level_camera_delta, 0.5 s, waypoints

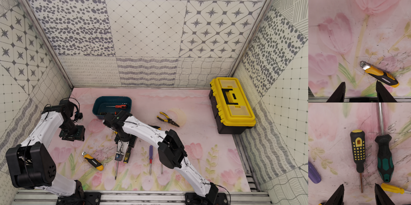R -129 826 369, 2 100 0, -97 2 24, 50. L -391 790 382, 0 100 -1, 100 0 -2, 49. Camera 902, 1 78 63, 100 -1 0

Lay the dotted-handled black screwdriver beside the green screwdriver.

R497552503501493502492
